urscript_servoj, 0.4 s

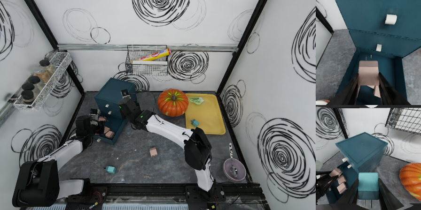R joints 54 112 100 -19 26 14, 397 110 260, 81 36 -47, 42 -91 2, 40. L joints 1 74 32 9 5 3, 373 294 123, 83 -7 -56, -9 -100 0, 40. Camera -122 -52 887, 64 -1 -77, -1 -100 1
servoj([0.9381, 1.9575, 1.7488, -0.3240, 0.4575, 0.2428]) # right
rq_move(143) # right
servoj([0.0188, 1.2974, 0.5604, 0.1507, 0.0810, 0.0491]) # left
rq_move(143) # left

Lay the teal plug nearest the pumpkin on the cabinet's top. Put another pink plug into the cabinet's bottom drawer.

servoj([0.9149, 2.0562, 1.9168, -0.2626, 0.3258, 0.1330]) # right
rq_move(255) # right
servoj([0.0269, 1.3816, 0.6176, 0.2204, 0.0110, 0.0048]) # left
rq_move(255) # left
